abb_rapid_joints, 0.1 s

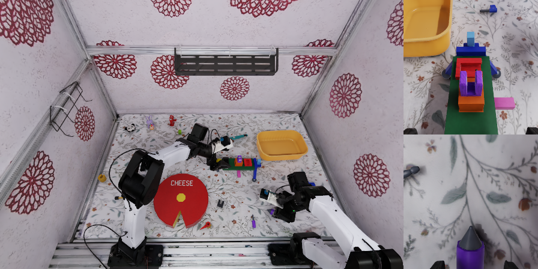R joints 2 58 29 -53 -14 -61, 156 -258 40, 13 24 -96, 90 -43 2, 46. L joints -31 117 81 -12 49 39, 362 -59 128, 0 -88 -48, -100 0 -1, 84. Camera -129 61 885, 64 -1 -77, -1 -100 0
T_ROB_R: MoveAbsJ [2.3,58.3,29.2,-53.1,-14.1,-61.0], vmax, fine, tool0;
T_ROB_R: g_MoveTo 46.3;
T_ROB_L: MoveAbsJ [-30.9,116.8,81.5,-12.0,48.5,38.9], vmax, fine, tool0;
T_ROB_L: g_MoveTo 84.2;

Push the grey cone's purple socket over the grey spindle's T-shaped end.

T_ROB_R: MoveAbsJ [2.8,59.7,26.2,-49.3,-14.1,-58.9], vmax, fine, tool0;
T_ROB_R: g_MoveTo 46.8;
T_ROB_L: g_MoveTo 85.1;
